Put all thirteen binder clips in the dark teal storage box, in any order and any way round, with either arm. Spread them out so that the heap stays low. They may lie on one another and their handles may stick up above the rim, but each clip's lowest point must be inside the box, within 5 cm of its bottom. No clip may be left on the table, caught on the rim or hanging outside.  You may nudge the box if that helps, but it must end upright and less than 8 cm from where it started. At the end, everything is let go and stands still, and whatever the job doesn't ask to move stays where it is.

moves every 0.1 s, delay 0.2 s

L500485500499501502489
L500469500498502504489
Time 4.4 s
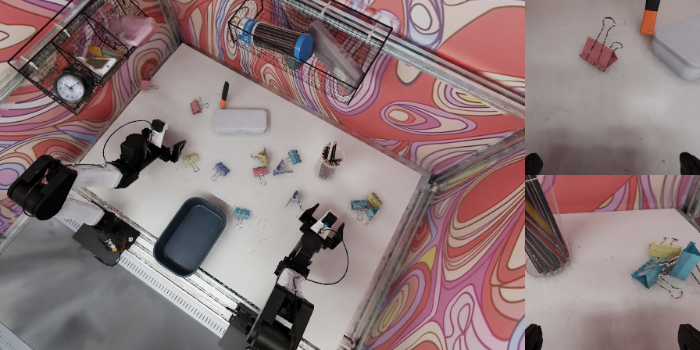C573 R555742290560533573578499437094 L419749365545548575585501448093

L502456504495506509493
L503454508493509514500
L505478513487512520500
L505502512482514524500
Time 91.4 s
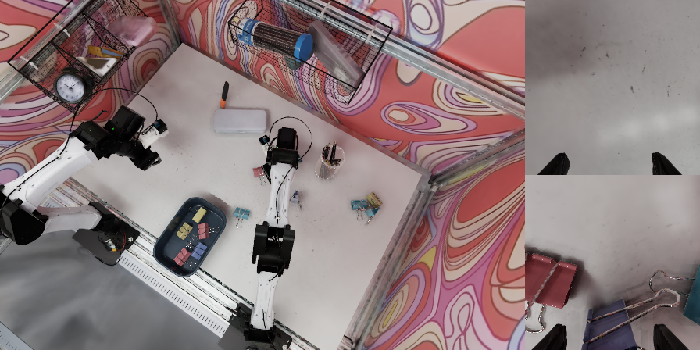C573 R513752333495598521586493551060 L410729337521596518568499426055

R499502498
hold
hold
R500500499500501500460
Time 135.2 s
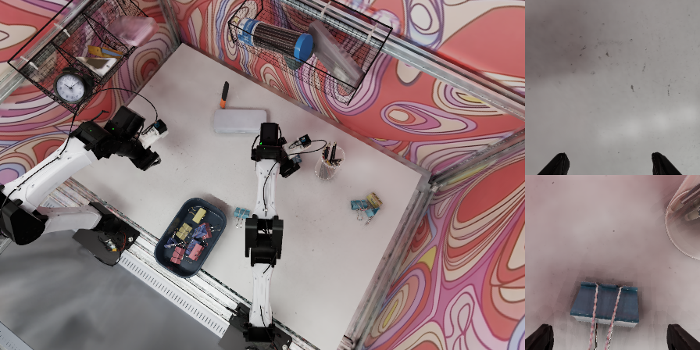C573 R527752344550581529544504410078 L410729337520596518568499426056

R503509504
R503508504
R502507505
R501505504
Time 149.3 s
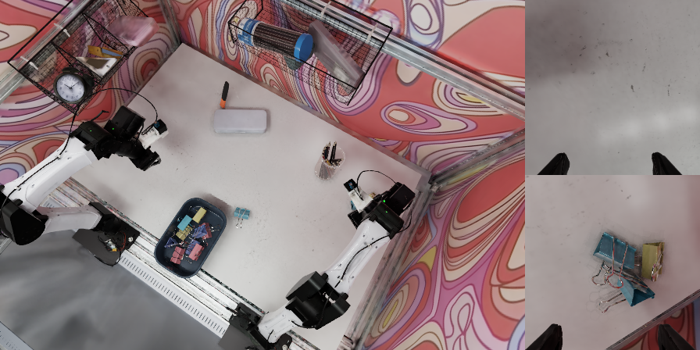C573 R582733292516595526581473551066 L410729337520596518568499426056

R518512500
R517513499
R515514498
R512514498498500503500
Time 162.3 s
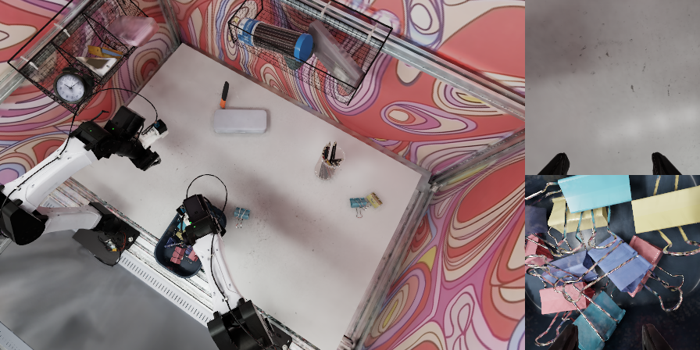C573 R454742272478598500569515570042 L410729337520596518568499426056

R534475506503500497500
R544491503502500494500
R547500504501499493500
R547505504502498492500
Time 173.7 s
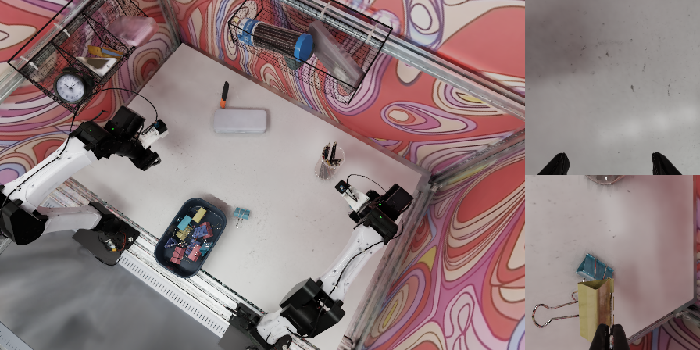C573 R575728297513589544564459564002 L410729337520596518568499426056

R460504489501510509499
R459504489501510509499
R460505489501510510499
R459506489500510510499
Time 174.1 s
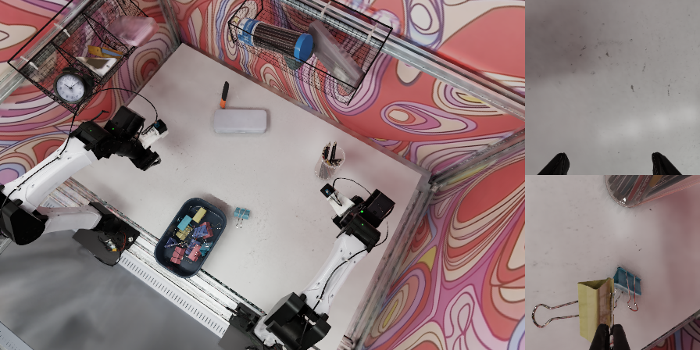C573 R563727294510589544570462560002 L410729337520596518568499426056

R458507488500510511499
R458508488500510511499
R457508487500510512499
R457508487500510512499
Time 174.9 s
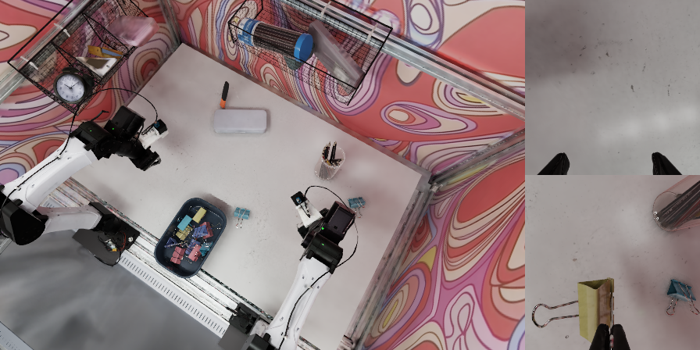C573 R537723285504588547583471548002 L410729337520596518568499426056

R456509485498511513499
R455510485498511513499
R457511485497511513499
R458510484497511513499
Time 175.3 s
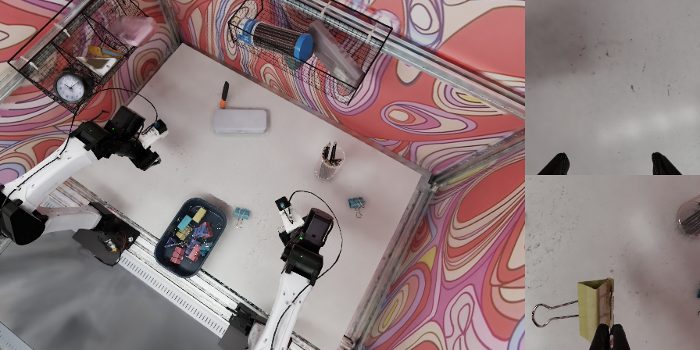C573 R523722281499587549588478542002 L410729337520596518568499426056

R459510484496512512499
R460511484496512512499
R461511484496513511499
R462511484496513511499
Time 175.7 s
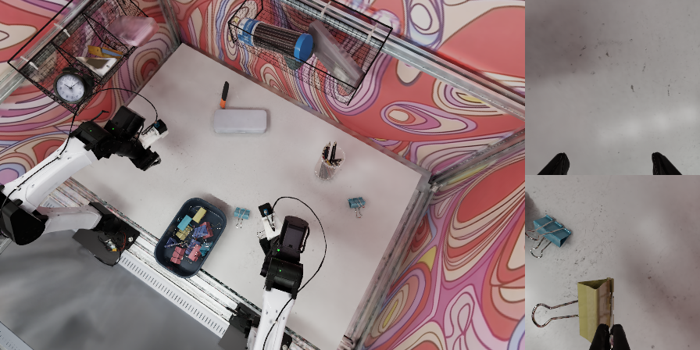C573 R508721276492586551592486537002 L410729337520596518568499426056

R463511485496513510499
R463511486496514510499
R464510486496515510499
R465510487496515510499
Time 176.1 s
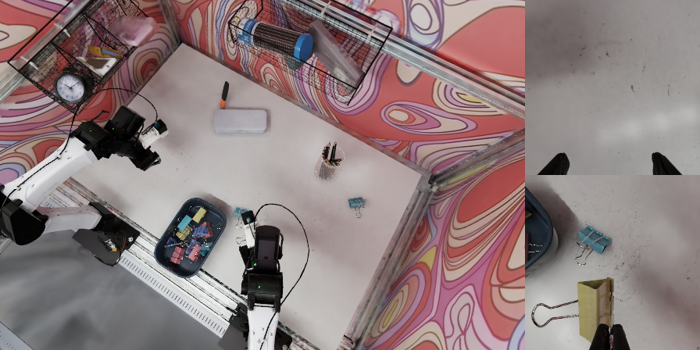C573 R494720271487584552595495532002 L410729337520596518568499426056

R466510488496515509499
R466510488496516509499
R467510489496516508499
R467509490497517508499
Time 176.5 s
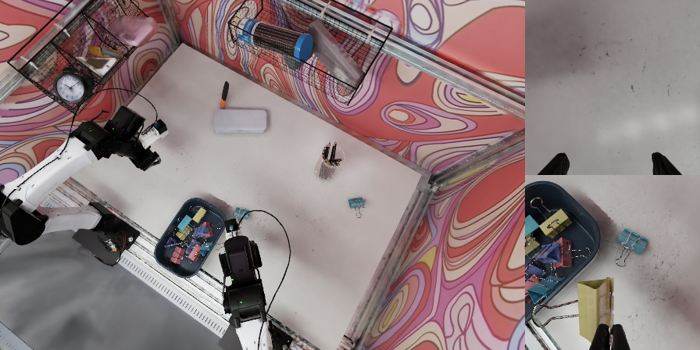C573 R480719265481583552596505527002 L410729337520596518568499426056

R467508492498517508499
R468508493499517508499
R467508495500518508499
R465509496500518508499
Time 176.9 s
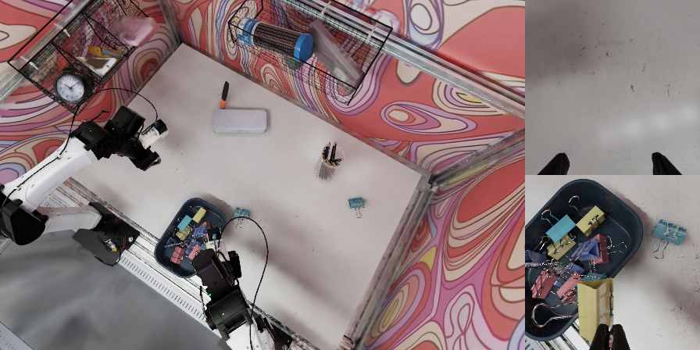C573 R466719259477582552597514521002 L410729337520596518568499426056

R465509497501517508499
R467517499502517508499
R470522502503517508499
R473528503503516507499
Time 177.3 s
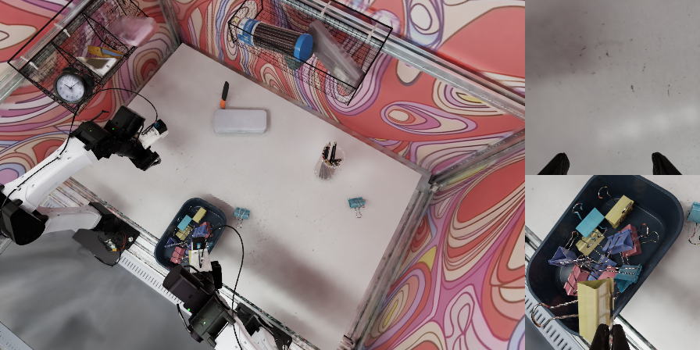C573 R452721253474581552597523513002 L410729337520596518568499426056

R482522506503513504499
R490521509504511503499
R496521510504509502499
R498525508503506500499
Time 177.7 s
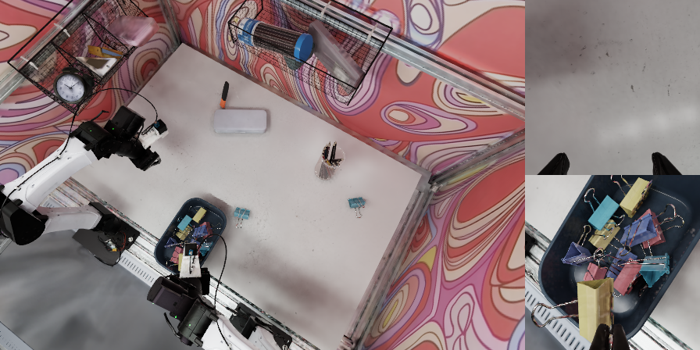C573 R446727251474580554596527506002 L410729337520596518568499426056

R498524507503505499499
R497521507503504499499
R497518507503503499499
R498517506503503499499
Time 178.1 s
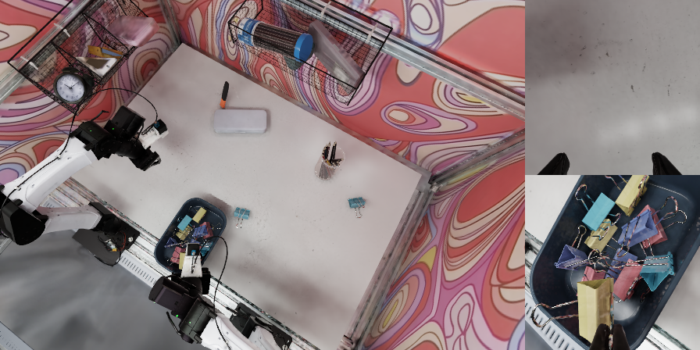C573 R446732252475579555596529502002 L410729337520596518568499426056

R499517506503503499499
R500518505502503498499
R500517505502503498499
R500514505502503498499
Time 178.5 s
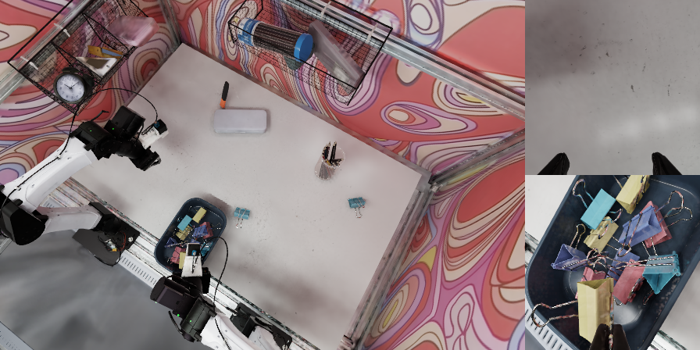C573 R445735252474579556595530502002 L410729337520596518568499426056

R501511505502503498499
R501510504502503498499
R502510504502503497499
R502511504502503497499
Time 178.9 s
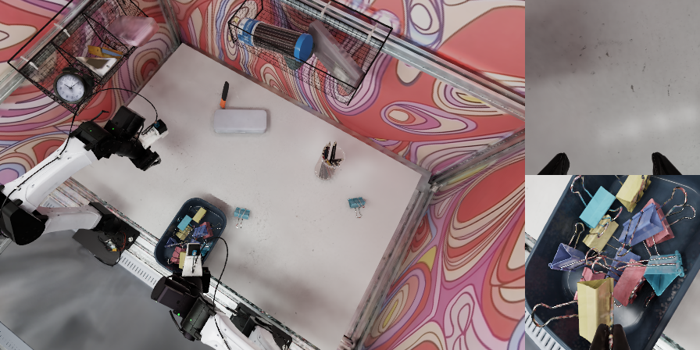C573 R445736253474578556595530503002 L410729337520596518568499426056

R502509503501503497499
R501504503501502499514
R500500502501501500513
R500500501501501500510
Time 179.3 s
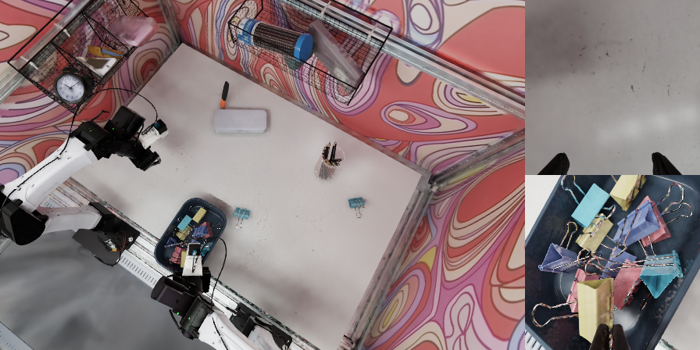C573 R445739253477579557596528501003 L410729337520596518568499426056

hold
hold
hold
hold
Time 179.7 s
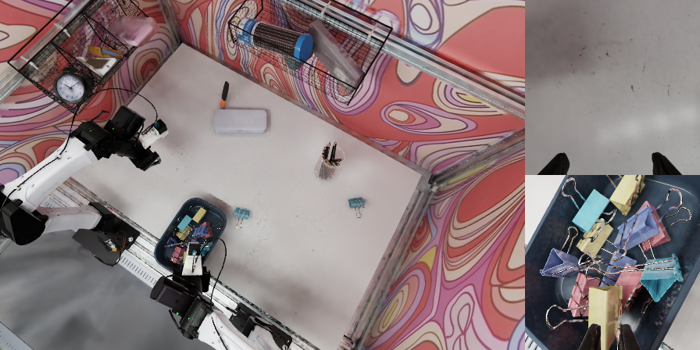C573 R445738254477578559596528500013 L410729337520596518568499426056

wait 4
R507489501500499500518
R512477502500499500518
R525477506500499500510
R533480510
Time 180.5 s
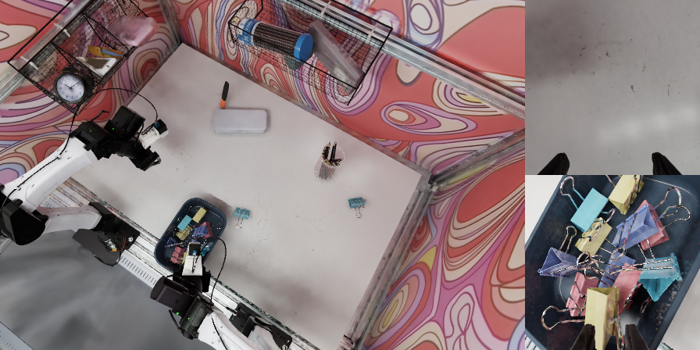C573 R446738254478578559596528500025 L410729337520596518568499426056

R539490511
R540499508498496499500
R539507504497494497500
R537507504497492498500
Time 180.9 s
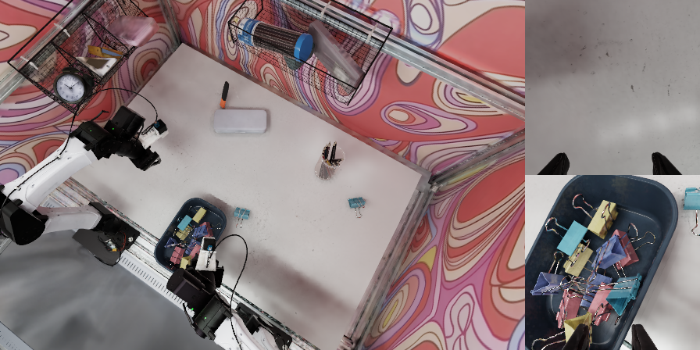C573 R457732258479576561595530495029 L410729337520596518568499426056

R534505504498491499500
R533504505499491500500
R531503505500495502500
R531502505501499505500
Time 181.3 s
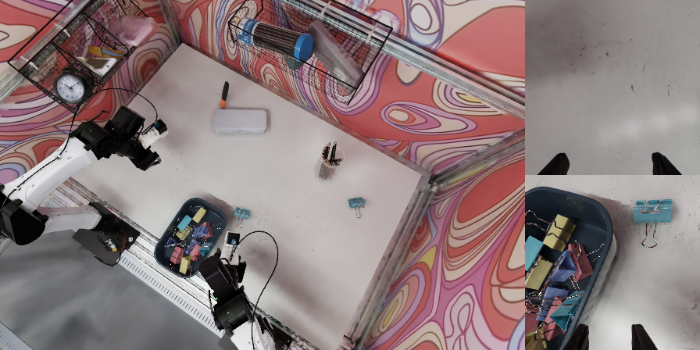C573 R472735262482578560596528491029 L410729337520596518568499426056

R530501506502503507500
R530499509504505508500
R530497511505506508500
R530495513506507508500
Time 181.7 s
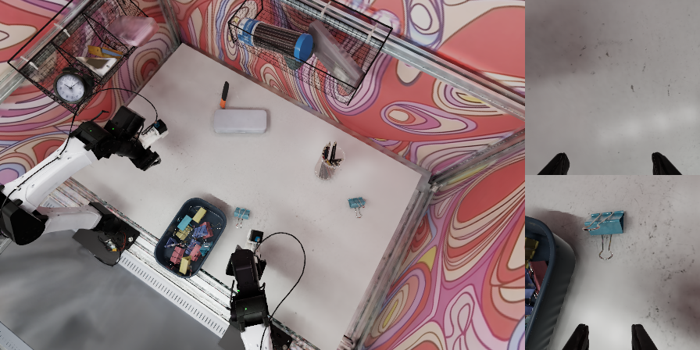C573 R487737264486578560593531482029 L410729337520596518568499426056

R531494515506507508500
R531494515507508508500
R532494516507508508500
R533493517508508508500
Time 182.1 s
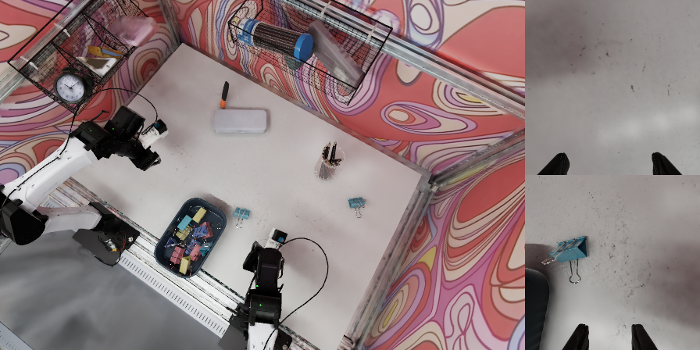C573 R500738266491577564587537467029 L410729337520596518568499426056

R534491518508509507500
R535489519509509507500
R536485520510509506500
R539481523511511505500
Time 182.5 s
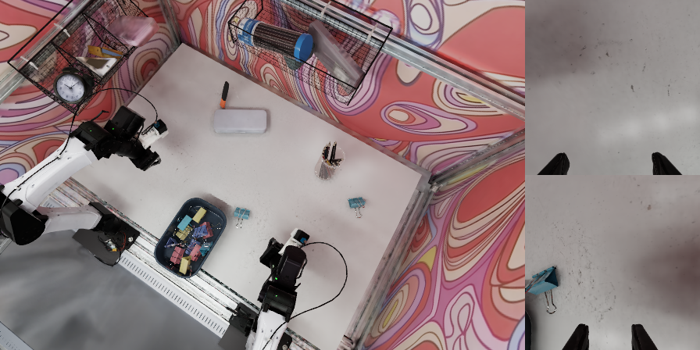C573 R512742268496577564577544453029 L410729337520596518568499426056

R542478525512511505500
R543478525512512505500
R544479523511513505500
R544479523511514505500
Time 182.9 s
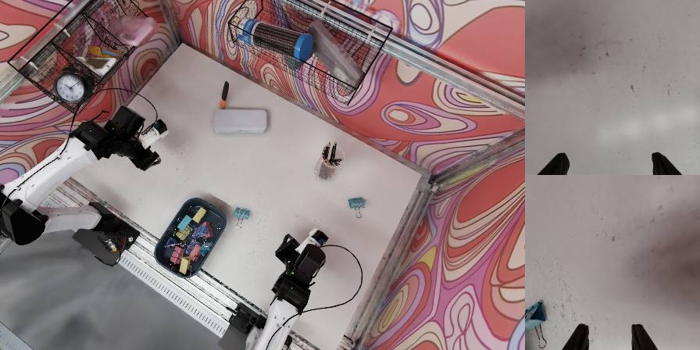C573 R525743271501576565566549443029 L410729337520596518568499426056

R545479522511514505500
R547480522510514505500
R547480521510514505500
R547480521510515505500
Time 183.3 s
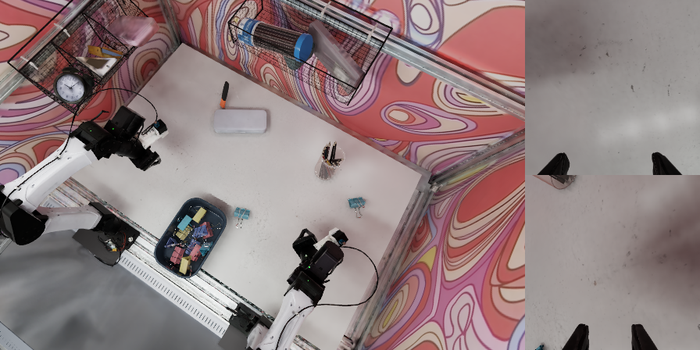C573 R538743275508574567552554434029 L410729337520596518568499426056

R547481519510515505500
R548482518509515505500
R550482517508516505500
R551482517508516505500
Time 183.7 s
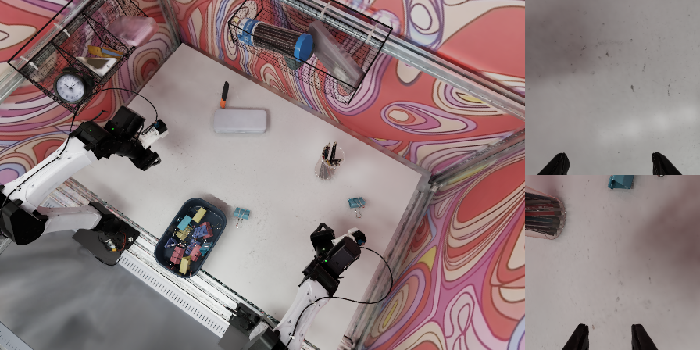C573 R551742279515572567536559428029 L410729337520596518568499426056

R548483515508516504500
R543484513507514503500
R537486510506512503500
R528486508505508501500
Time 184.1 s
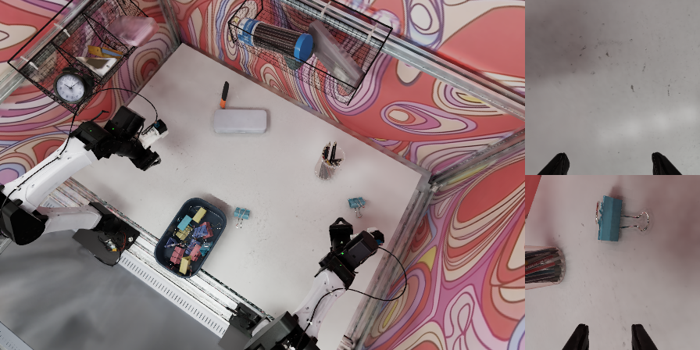C573 R564741283521571567520563425029 L410729337520596518568499426056

R525486506505506500500
R522487506504505500500
R523488506504504499500
R521488506504503499500
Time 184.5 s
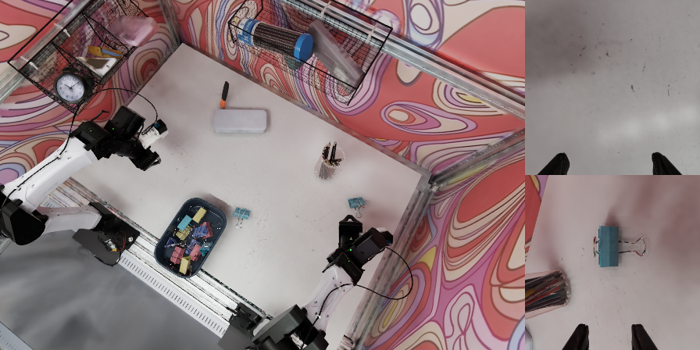C573 R570740285525571566512565425029 L410729337520596518568499426056

R519489504503503499500
R519489504503503499500
R518489504503502499500
R518490504503502500500
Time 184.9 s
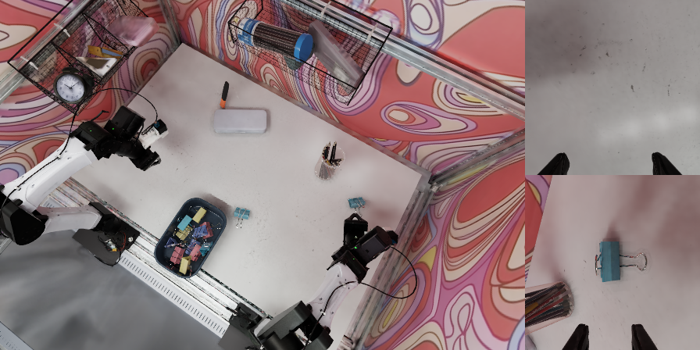C573 R574740286527571566509566425029 L410729337520596518568499426056

R514491503503502500500
R511491502
R508491501
R508491501
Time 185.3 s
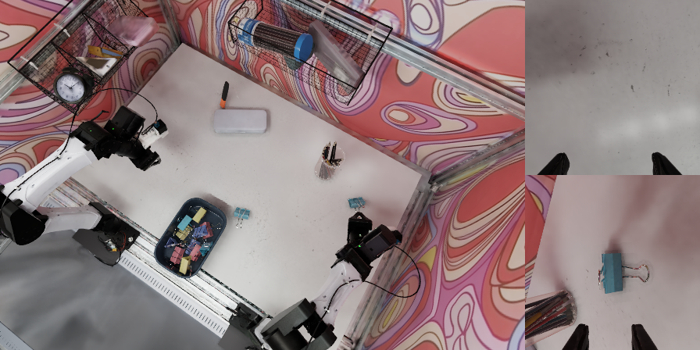C573 R577740287528570566507567426029 L410729337520596518568499426056

R508491501
R508491501
R507492502
R504494502
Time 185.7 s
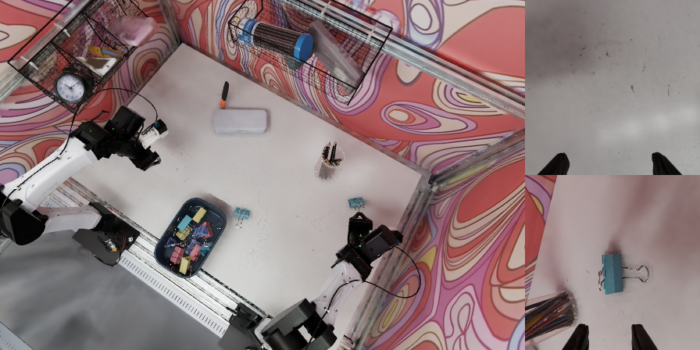C573 R578739287529570566506567426029 L410729337520596518568499426056

R501498502
hold
hold
hold
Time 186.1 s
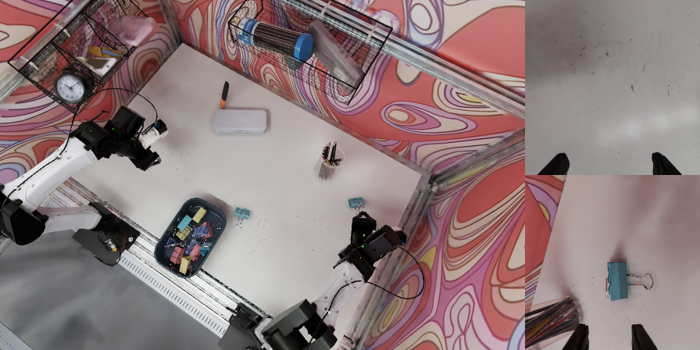C573 R580737287530569566507568427029 L410729337520596518568499426056

hold
hold
hold
hold
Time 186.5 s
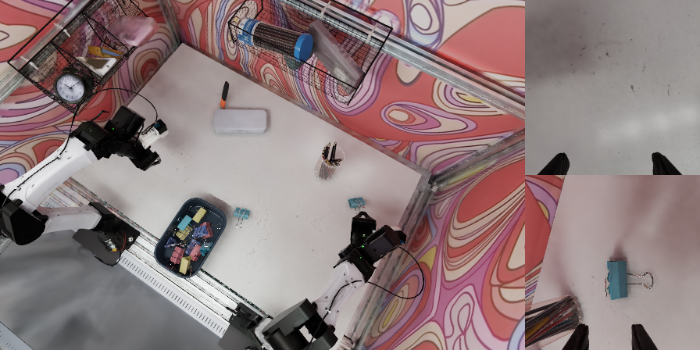C573 R579738287529569567506568427029 L410729337520596518568499426056

R500509508499499498500
R500518516499498496500
R504524524499498495500
R507525529499497493500
R511521531500498492500
